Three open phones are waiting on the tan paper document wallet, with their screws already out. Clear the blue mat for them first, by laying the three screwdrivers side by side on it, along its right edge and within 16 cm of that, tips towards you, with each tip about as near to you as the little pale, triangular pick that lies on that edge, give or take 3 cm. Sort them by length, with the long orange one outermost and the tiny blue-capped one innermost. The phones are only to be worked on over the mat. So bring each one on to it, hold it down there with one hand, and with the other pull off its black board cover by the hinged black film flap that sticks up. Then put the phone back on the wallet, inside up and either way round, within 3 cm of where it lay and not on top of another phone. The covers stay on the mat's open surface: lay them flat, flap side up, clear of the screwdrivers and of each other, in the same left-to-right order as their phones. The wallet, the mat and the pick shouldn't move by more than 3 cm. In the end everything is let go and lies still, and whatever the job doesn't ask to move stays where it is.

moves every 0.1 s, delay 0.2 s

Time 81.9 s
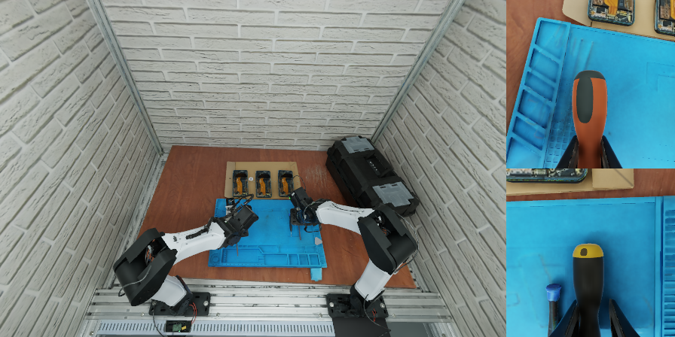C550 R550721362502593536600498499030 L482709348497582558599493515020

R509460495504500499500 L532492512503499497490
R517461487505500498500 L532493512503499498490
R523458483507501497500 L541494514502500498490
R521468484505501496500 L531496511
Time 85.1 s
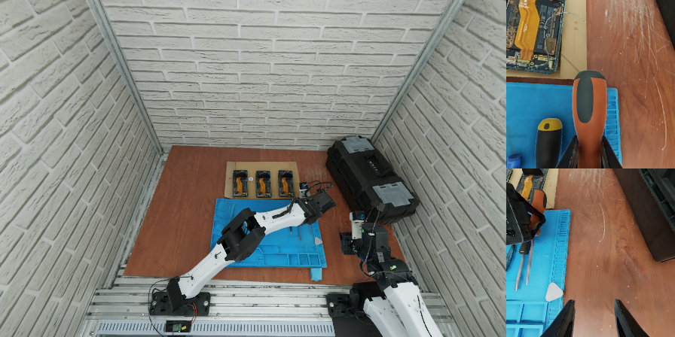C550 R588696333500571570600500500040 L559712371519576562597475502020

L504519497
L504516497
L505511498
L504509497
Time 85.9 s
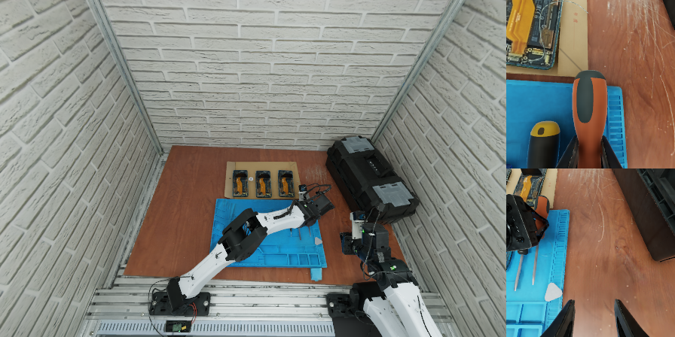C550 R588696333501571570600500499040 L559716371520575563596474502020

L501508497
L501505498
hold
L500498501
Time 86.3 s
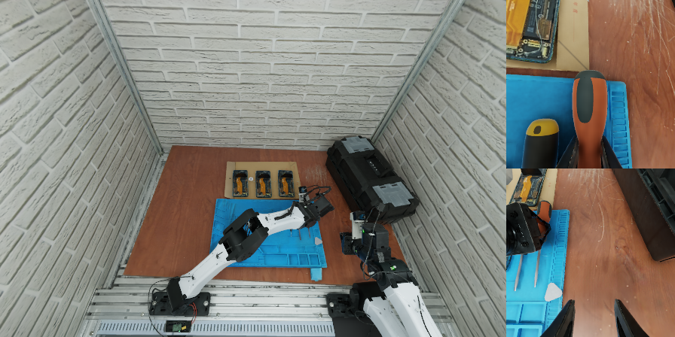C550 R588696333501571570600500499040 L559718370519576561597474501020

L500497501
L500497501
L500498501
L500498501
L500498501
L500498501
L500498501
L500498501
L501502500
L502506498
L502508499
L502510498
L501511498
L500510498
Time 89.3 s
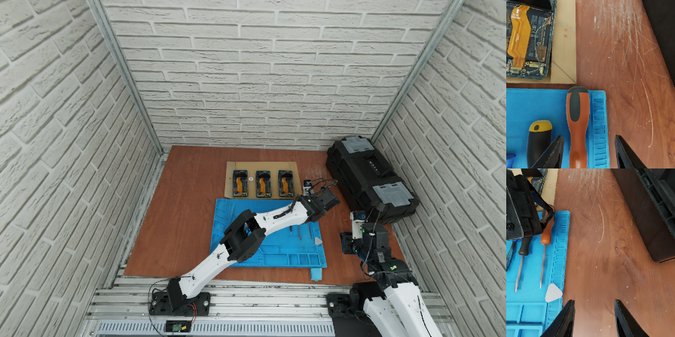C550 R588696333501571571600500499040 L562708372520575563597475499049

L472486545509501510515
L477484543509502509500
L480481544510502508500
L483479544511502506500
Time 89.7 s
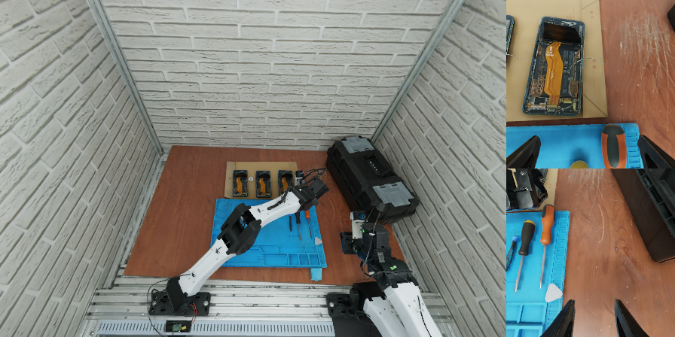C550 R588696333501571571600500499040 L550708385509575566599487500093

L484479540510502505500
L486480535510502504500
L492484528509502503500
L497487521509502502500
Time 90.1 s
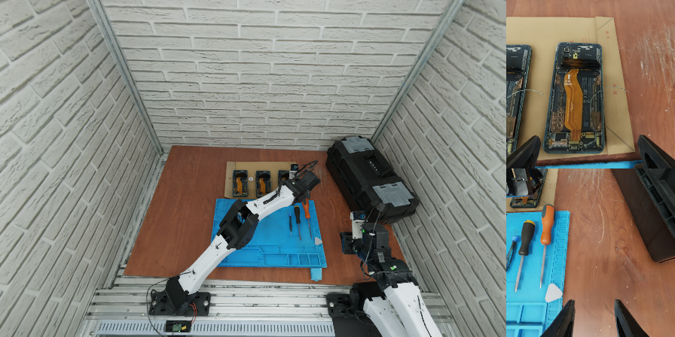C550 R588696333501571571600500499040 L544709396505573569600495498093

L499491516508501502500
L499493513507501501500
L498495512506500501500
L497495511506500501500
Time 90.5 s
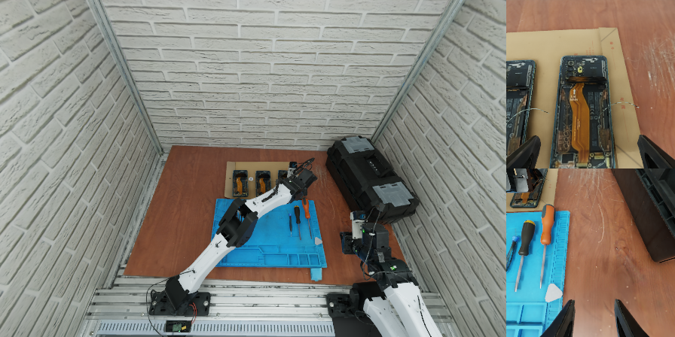C550 R588696333501571571600500499040 L542710400504570571600499496093

L497493513507500501500
L496493513506499501500
L496489513506499500500
L497486512506499499500
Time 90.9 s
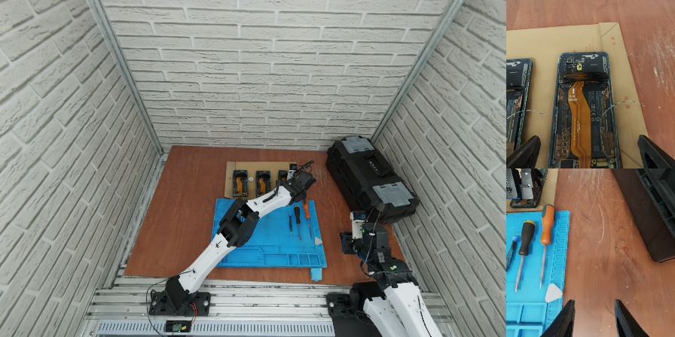C550 R588696333501571571600500499040 L542713401503569572600501494093

L497485511505499499500
L498483510505499499500
L499482509505499498500
L498482509505499498500
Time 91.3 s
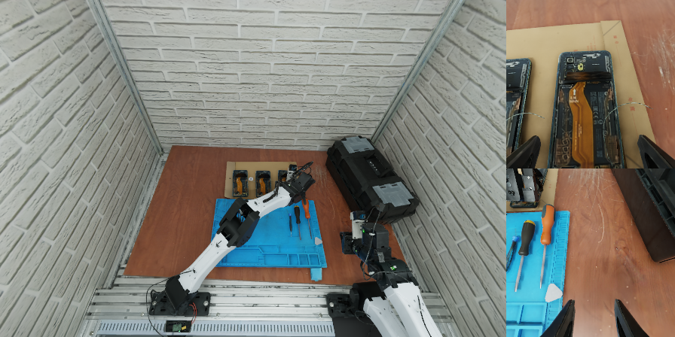C550 R588696333501571571600500499040 L542715401503568573600502494093

L499483508504499498500
L499485506503499499500
L500487503
L502487502
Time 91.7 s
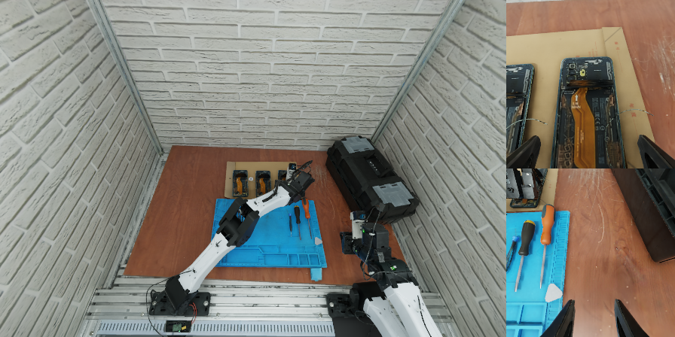C550 R588696333501571571600500499040 L541714403502567574600502495093

L502489501
L502490500
L501493499
L501494499
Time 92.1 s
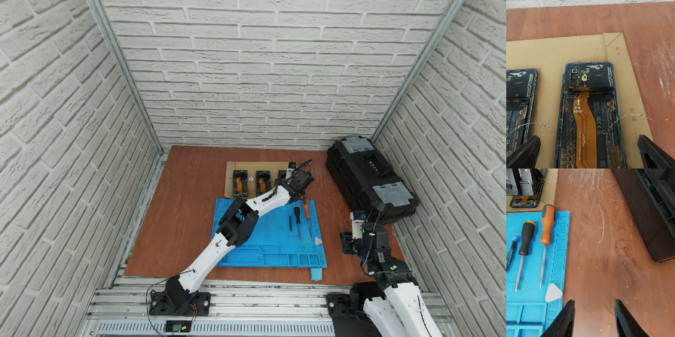C550 R588696333501571571600500499040 L541712404502566575600502495093

L501495499
L501495499
L501496499
L501497499
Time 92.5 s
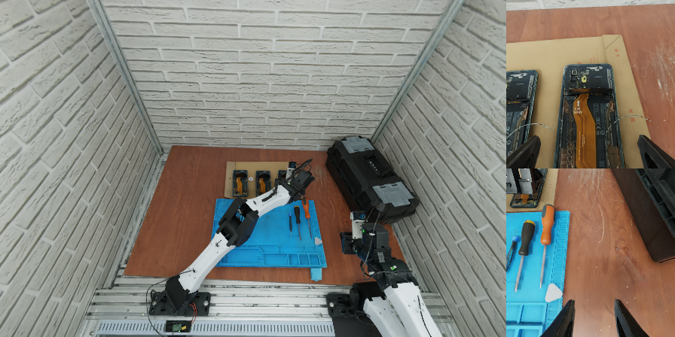C550 R588696333501571571600500499040 L541712404502566575600502495093

L501497499
L501497499
L501497500
L501497500
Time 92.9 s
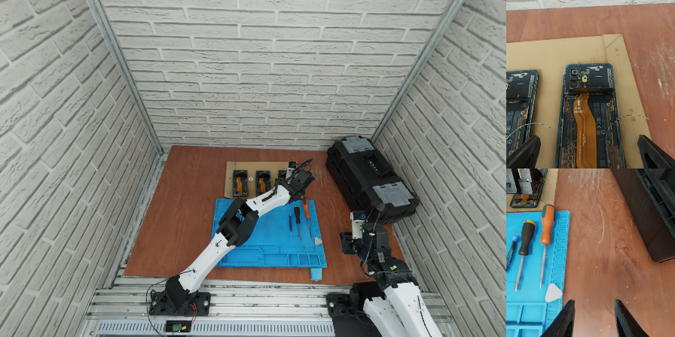C550 R588696333501571571600500499040 L541712404502566575600502495093

hold
hold
hold
L498508498
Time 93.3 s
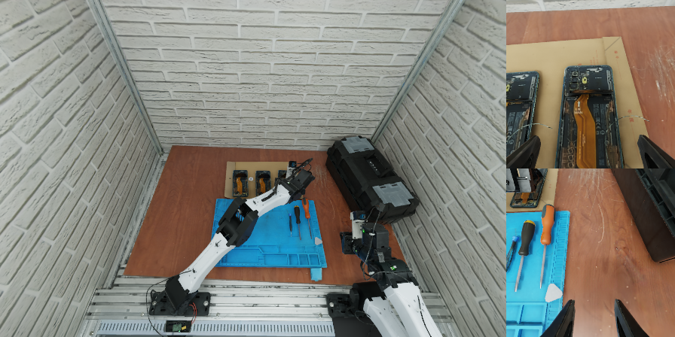C550 R588696333501571571600500499040 L541711404502565576600502495093

L497514497
L498521497
L500525499
L501527500
L500531500
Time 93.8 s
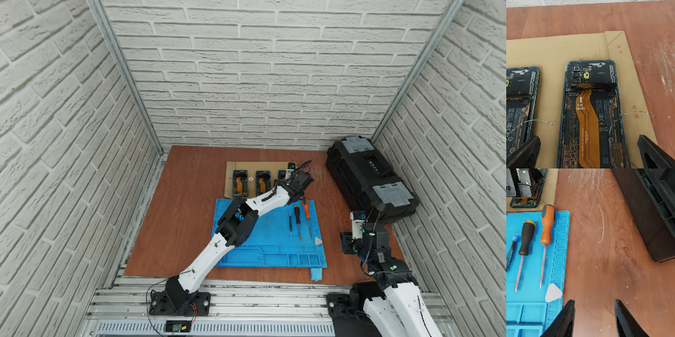C550 R588696333501571571600500499040 L540713403502566575600502495093

L500529500
L500525499
L500522499
L498523498
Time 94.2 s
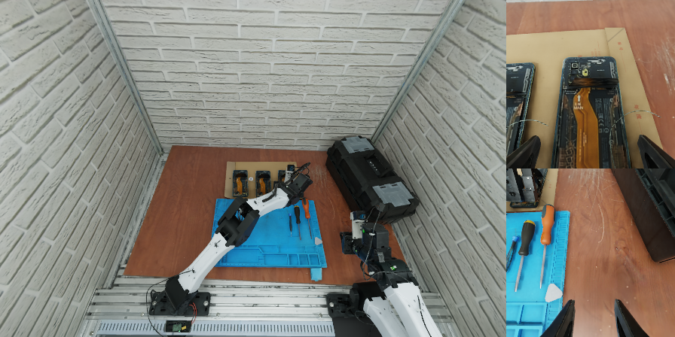C550 R588696333501571571600500499040 L540716403503564576600500495093

L497524498
L497525498498500502500
L497523498498500502500
L498521498
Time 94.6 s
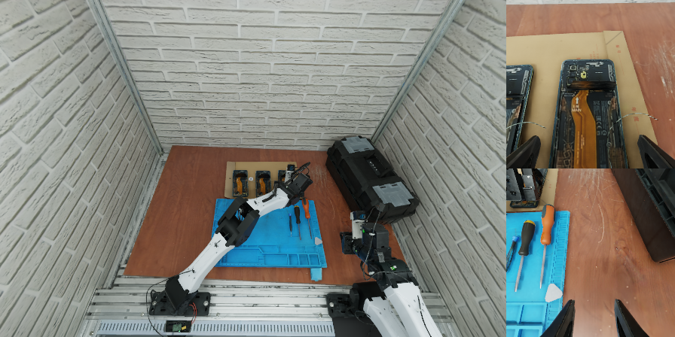C550 R588696333501571571600500499040 L541716404504564577600499495093

L499517498498500502460
L499512498498500502460
L499506499499500501460
L499506499499500501460
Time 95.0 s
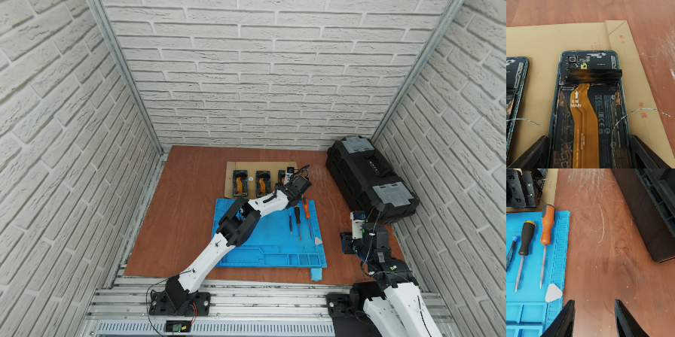C550 R588696333501571571600500499040 L540719403503564577600500496077

L499506499499500501460
L499493499
L499480499
L500469499
L501458500
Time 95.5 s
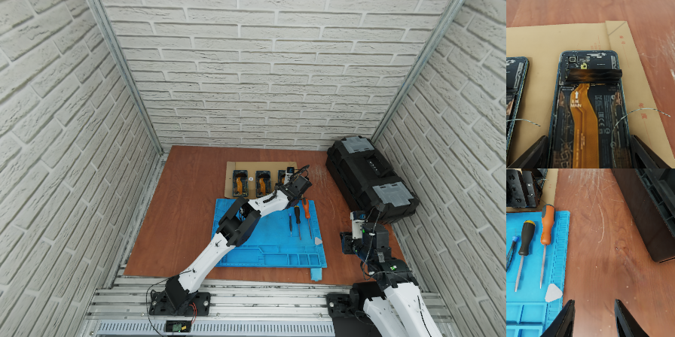C550 R588696333501571571600500499040 L540719403503564576600500496077

L502461502
L503465504502500497490
L503473503503500497490
L504475503503500496490
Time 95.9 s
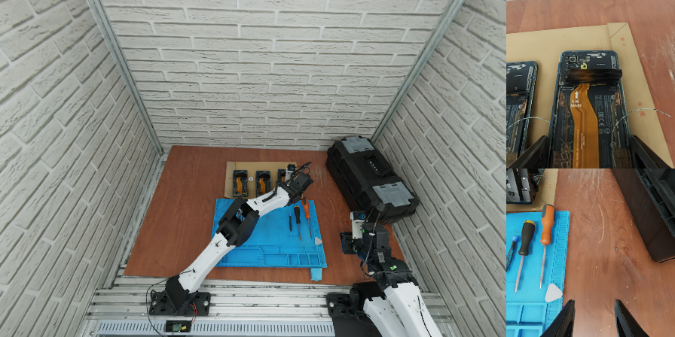C550 R588696333501571571600500499040 L540715403501567574600504496077

L506473505504500495490
L506472505504500495490
L507473505504500495490
L506477504504500495490
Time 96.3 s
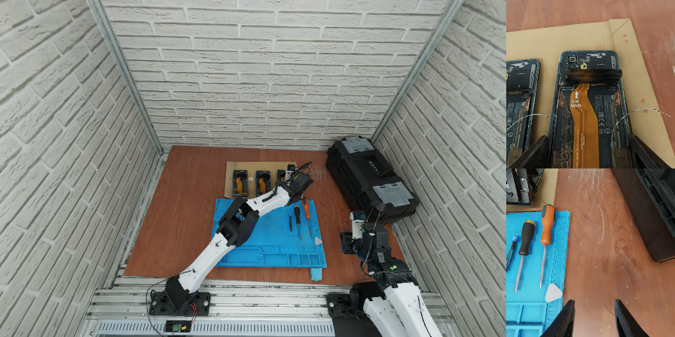C550 R588696333501571571600500499040 L539716402499568573600506495077

L503483503503500496490
L501486502502500497490
L502487501502500497490
L502487501502500498490
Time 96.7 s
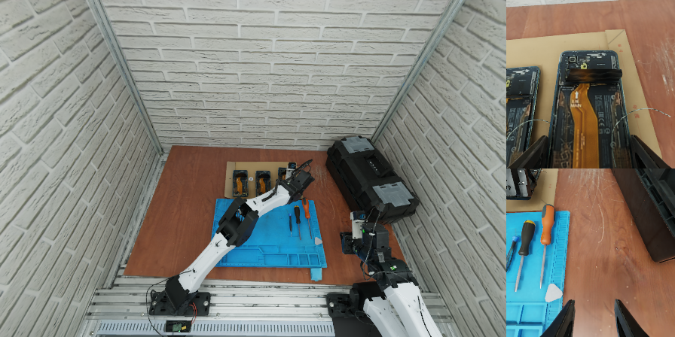C550 R588696333501571571600500499040 L540713403501567574600503495077

L501488501502500498490
L501490501
L500495501
hold
L499505499
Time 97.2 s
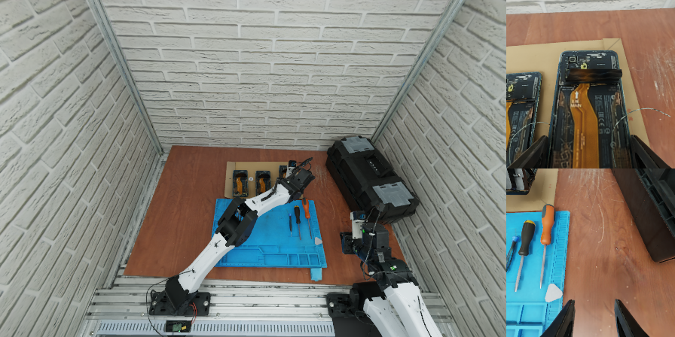C550 R588696333501571571600500499040 L541709403503565576600501495077

L499506499
L499505499
L499505500
L499505499
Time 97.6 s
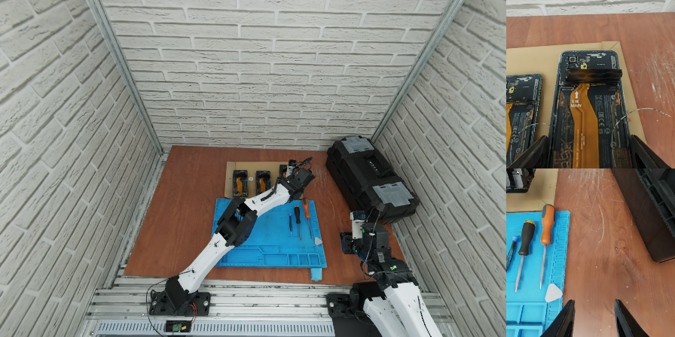C550 R588696333501571571600500499040 L541708404503565576600501495077

L499504499
L499505499
L499504500
L499501491499508501490
L499497481499516501490
L499490474500523500490
L507471477503527496490
L508460483506529492490
L505461486507530491490
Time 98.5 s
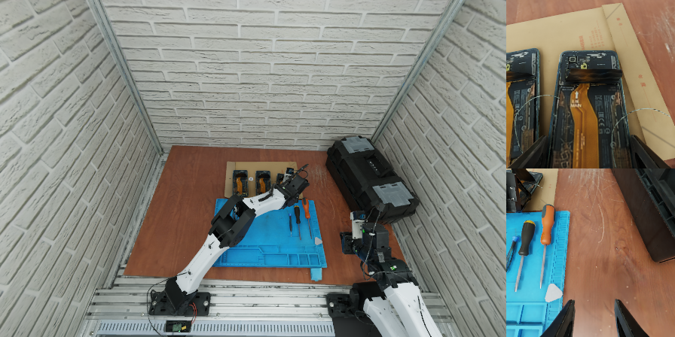C550 R588696333501571571600500499040 L536715396506571570599506486077

L495472489506530493490
L489482492505531494490
R485501503501500499500 L488487494504530495490
R471501507 L489488494504530495490
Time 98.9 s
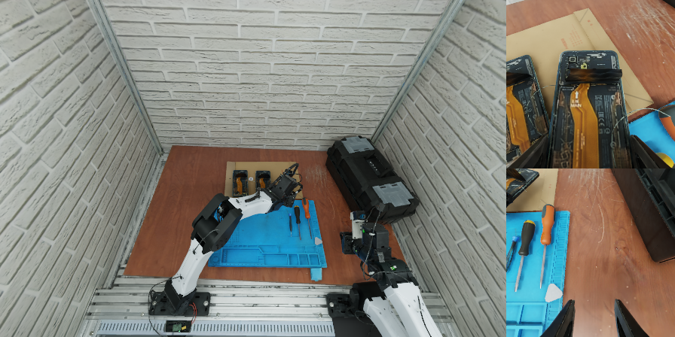C550 R588696333501571571600500499040 L532708387529570566591502458077

R469501508 L497485495505526494490
R474499511502507500500 L498483494505525494490
R477495515505511500500 L497483493505525494490
R470492516507509501500 L494485492505525494490
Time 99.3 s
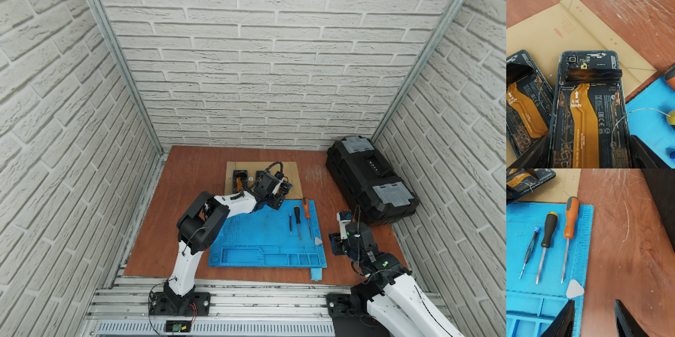C550 R577698334495573568600500508040 L523710385542571556580501440077

R467493517507509501500 L491486492504525495490
R467492518507510502500 L489487492504525495490
R466492518507509502500 L490488490504525495490
R465492518508509502500 L488490486503526495490
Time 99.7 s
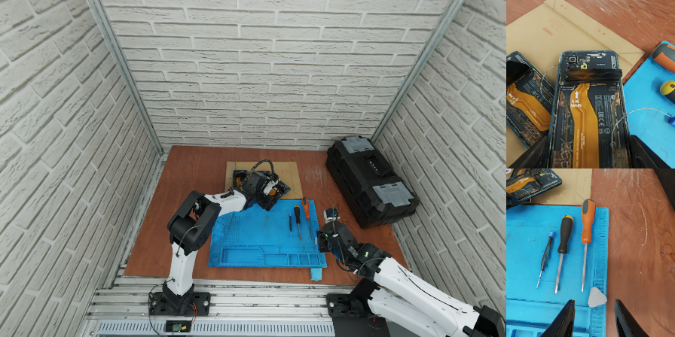C550 R565698336496573569600498507040 L518709384553570548568499426077

R464493516507508502500 L486493483502526496490
R464492515507507502500 L486494482501526496490
R464492515507506501500 L483495480501526496490
R464495514507506501500 L482495479500527496490
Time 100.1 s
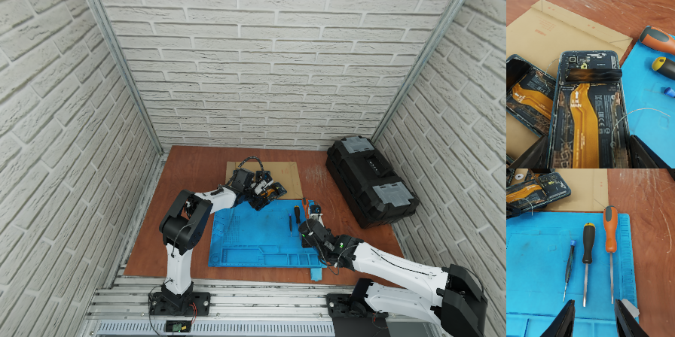C550 R552699340498572570600498504040 L510709382561569539554500416077

R464496513506505500500 L481496477500527495490
R464497513505505500500 L479497476500527495490
R463497513505504499500 L478496475500527494490
R465498512505504499500 L478496475499527494490
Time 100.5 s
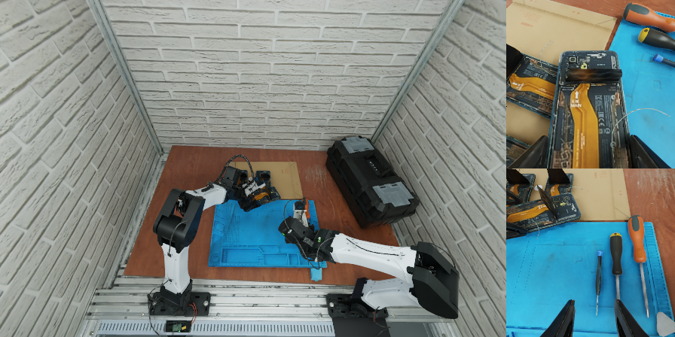C550 R538698344498570572600500502040 L501710380567569527537500407077

R465500511505503498500 L483504477499526494490
R465500511505503498500 L488513480499525493490
R465500510505503497500 L492525479497523493490
R466504513504503497500 L498531480494518493490
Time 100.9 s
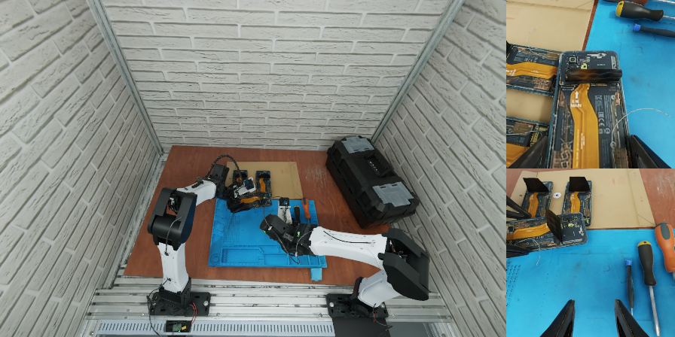C550 R524698348498568573600501502040 L491710377570570516519503402077

R471508514504503496500 L502526482494513493490
R479511514503503495500 L507516487495509492490
R486510511503503495500 L507514487495507493490
R490509511503502496500 L507514486493506494490
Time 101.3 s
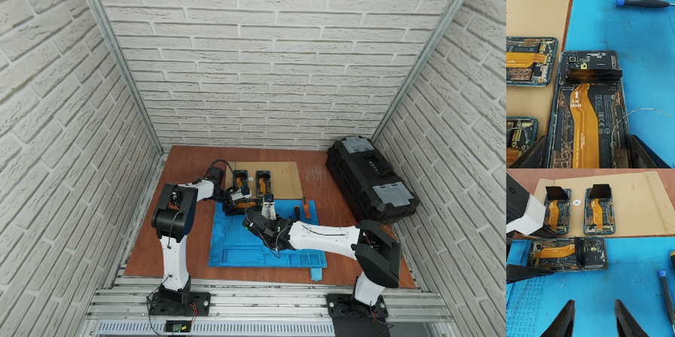C550 R510698353497566575600503501040 L488717375572569507507504400077

R494509511503502496500 L506514486492505494490
R497510511503502496500 L505513486492504495490
R498510510503502495500 L505513486491504495490
R500509510503502495500 L505513486491504496490
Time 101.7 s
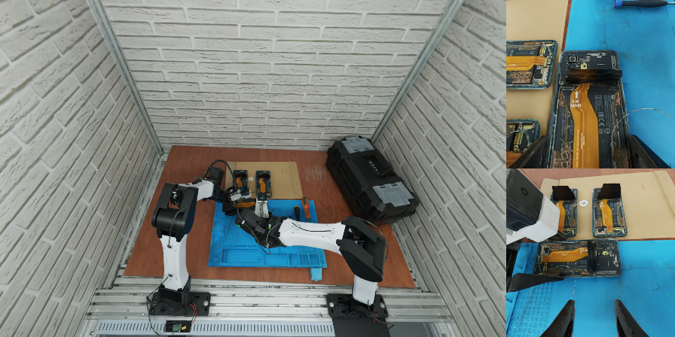C550 R505701356497565576600503501040 L488718375573568507505506400077

R501507510503502495500 L505512486491504496490
R503507510503502495500 L505510487492504496490
R503508510502501495500 L504507487494503498490
R503508509502501495500 L504506487494502498490
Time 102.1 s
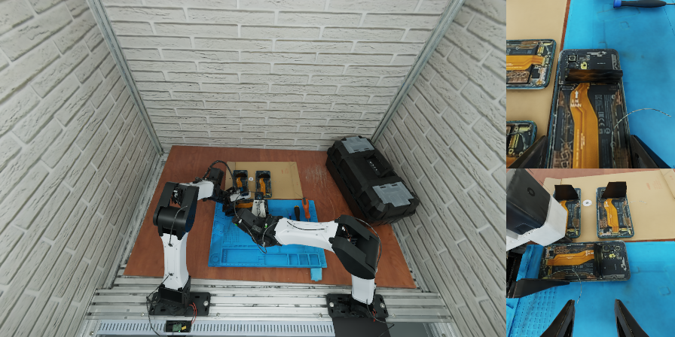C550 R503702358497565576600504501040 L489719375575566505504504400077

R504507507502501494500 L503506488494501499490
R504506504502501495500 L503506488494501499490
R505505502502501495500 L503506489494501499490
R506505502502501495500 L502506490495500500490
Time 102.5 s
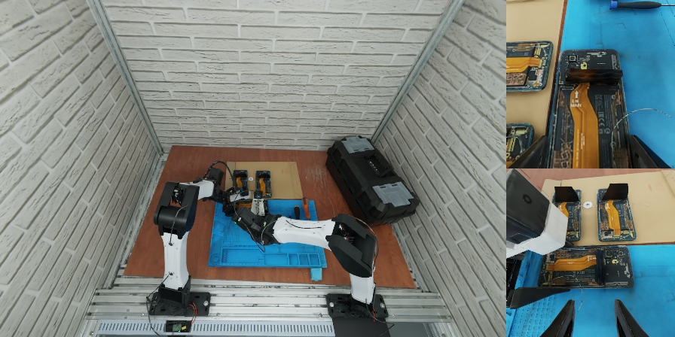C550 R502703360497565576600503501040 L489719375576565504502504400077

R506506502501501494500 L502506490495500500490
R506506501501501495500 L502506491495500500490
R505504501501501496500 L501505492496500501490
R504501500 L500505494497500502490
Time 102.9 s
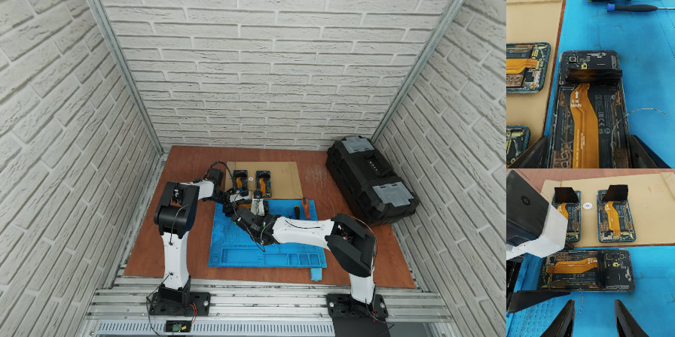C550 R502704360498564577600502500040 L489719374577564502501502400077

R503500500 L500505494497500502490
R502501499 L500505494497500502490
R501501499 L500505494497500502490
R501501499 L500505494497500502490
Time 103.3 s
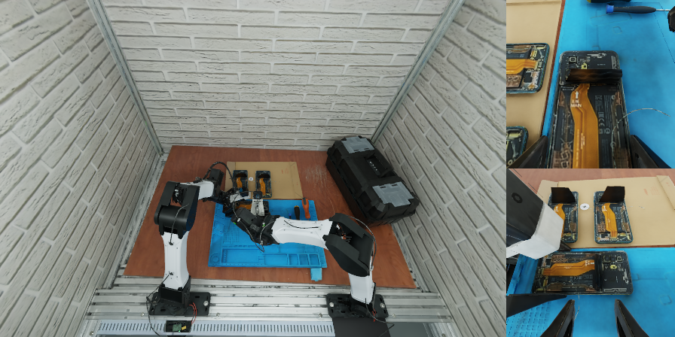C550 R503704361501563578600500500040 L489719374577564502501502400077

L500505494497500502490
L500505495498500502490
L500505495
L499505495
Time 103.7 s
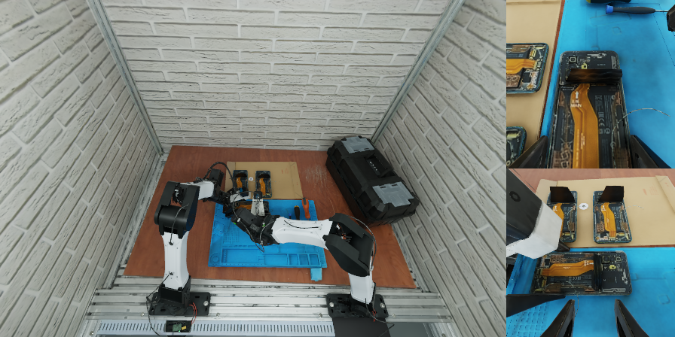C550 R503704361501563578600499500040 L490719374577564502501501400077

L499504495
L499505495
L499505495
L499505495
R500506506 L500505495
R501512513 L500505495
R502517519499501500500 L499505495
R501519521 L499505495
R498518521 L500505495
R495514521500499503500 L500505495
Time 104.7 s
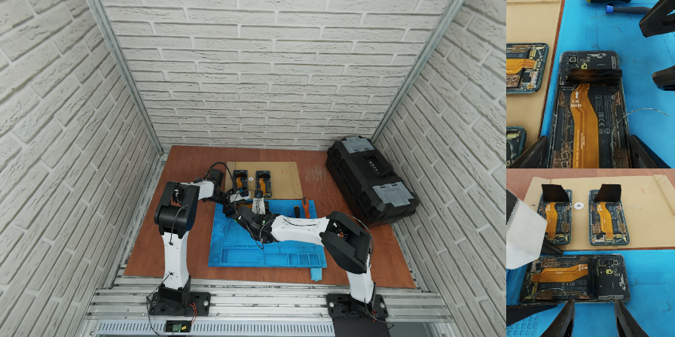C550 R505708364504563577600496498040 L490719374577564502502501400077

R496511520501499504500 L499505495
R498509519501499505500 L499505495
R497504513501499505500 L500505495
R495502507500499504500 L500504495
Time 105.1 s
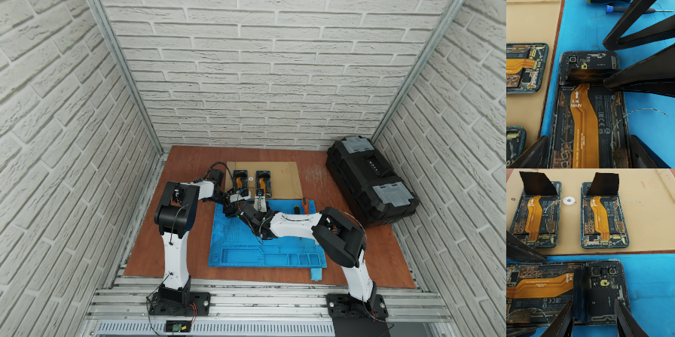C550 R507714370506564577600495496040 L490719374577564502502501400077

R494503502500498503500 L499505495
R494504500499498502500 L499505495
R495503500 L499505495
R495503500 L499505495
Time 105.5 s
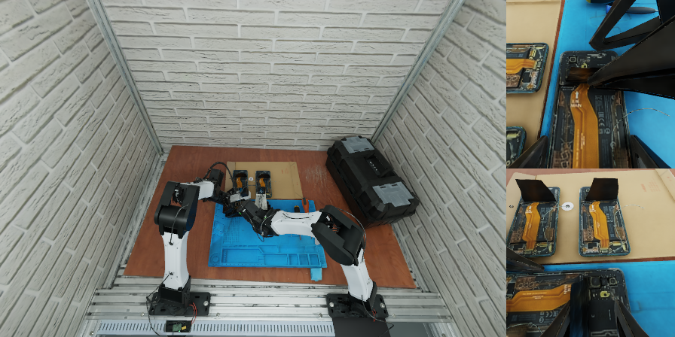C550 R508714373505563577600497496040 L490719374577564502502501400077

R496503500500499502460 L500505495
R497502500500499501460 L499505495
R499501500500499500482 L500504495
L500504495
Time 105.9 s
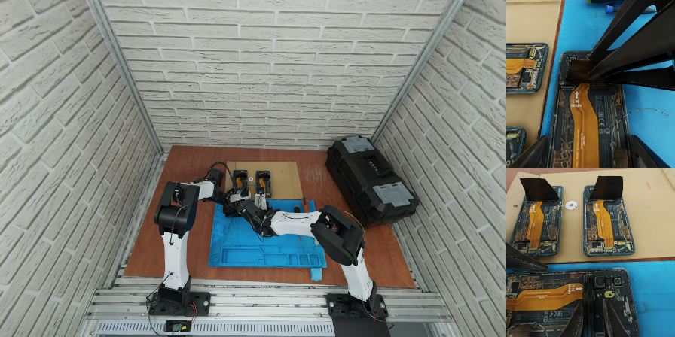C550 R506714373503564577600498497010 L490719374577564502502501400077

L499505495
L499505495
R501497499 L500504495
R502492499 L500505495
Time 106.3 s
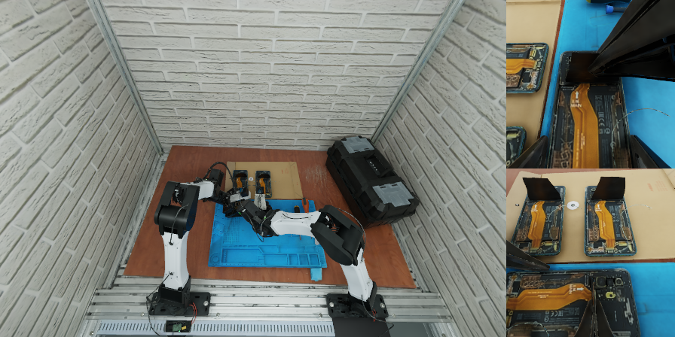C550 R506714373503564577600498498002 L490719374577564502502501400077

R502490499 L500504495
R503487499 L499505495
R503484499 L499505495
R504482499 L499505495
R507471496 L500504495
R510461493 L499505495
R518453484 L499505496
R524447479502501501500 L497504499499500503490
R526452477 L496504500499499503490
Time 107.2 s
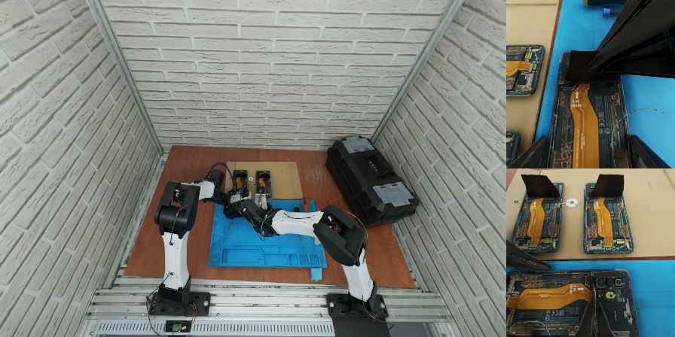C550 R507712371503566576600498499002 L490719373578563500501500400077

R530471473 L496504500499499503490
R532487469 L496504500499499503490
R533494468 L496504501499499503490
R533491469502500499500 L497504500499499503490
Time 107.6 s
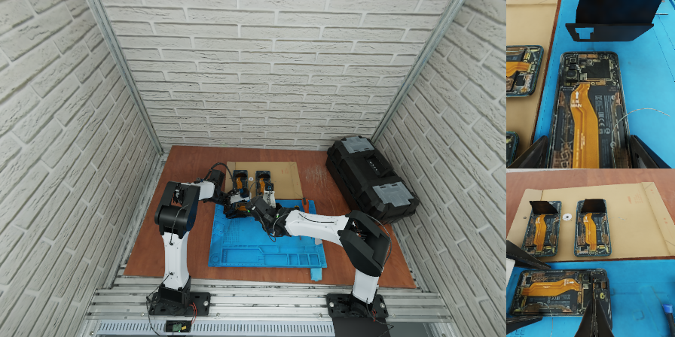C550 R513701367501565576600501498002 L490719372578563500500500400077

R532486471504500501500 L497504500499499503490
R530485473505501502500 L497504501499499503490
R525485477505501503500 L496495501499499503490
R521486481505501503500 L496487502499499503490
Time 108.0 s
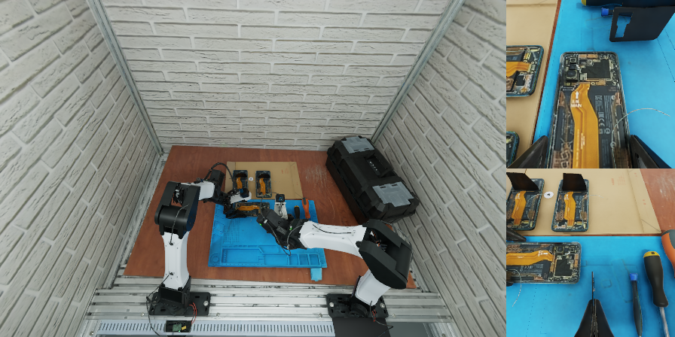C550 R526704355503567574600496500002 L490719372578563500500500400077

R519488483505501502500 L496482502499499503490
R515488487505501502500 L497479503
R509487493505502502500 L497475505
R505487498504502502500 L497472507503499500490
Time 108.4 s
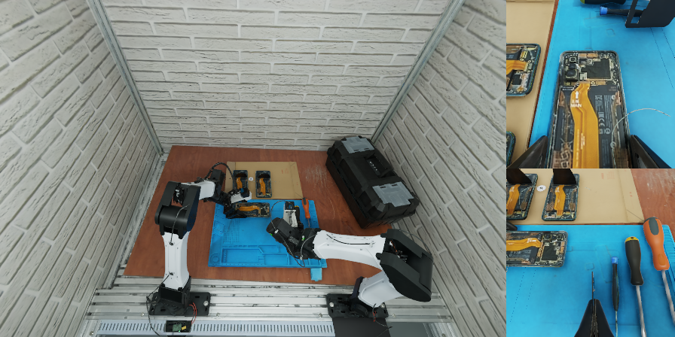C550 R533704348501567574600497501002 L490719372577564498500497400077

R503487501504502501500 L497469509505499499490
R503488500504501501500 L497467511506499499490
R503488501504501501500 L498464513508499498490
R503488501504501501500 L498462516509499498490
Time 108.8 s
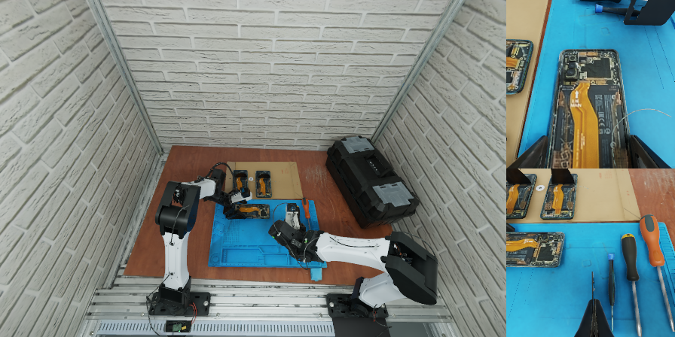C550 R534704346501567575600498501002 L490719370575566494500492400077

R502489500504501501500 L498460518510498497490
R502494500 L499460521512498496490
R501498499 L499461523513498495490
L500461525515498495490
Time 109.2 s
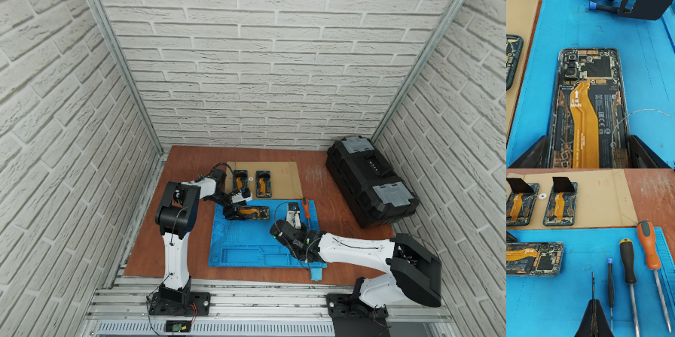C550 R534701347500564577600500500002 L490718368573567491500487401077

L500461526515498495490
L500462526515498495490
L500462527515498494490
L501463527515498494490
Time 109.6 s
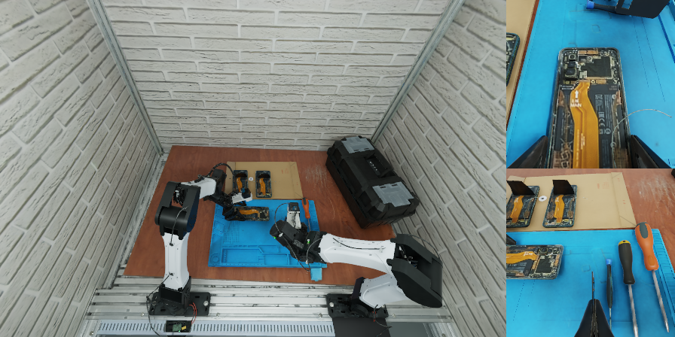C550 R534700347501563577600499499002 L489718367573568490500485401077

L502468525514499494490
L501478518510499495490
L500490511506499496490
L501498504502500497490
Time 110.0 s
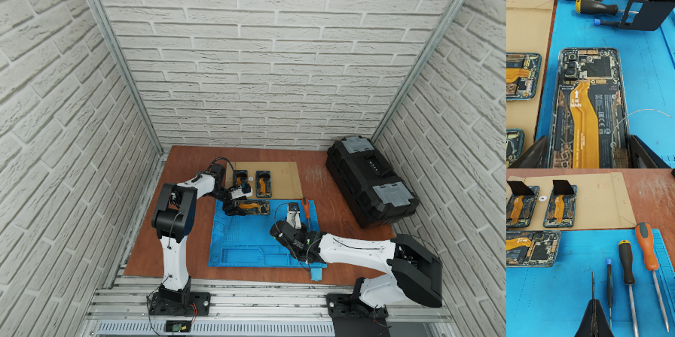C550 R534700347501563577600499499002 L490710371574568497500495400077

L502501500
L502501498
L501502497
L501503497
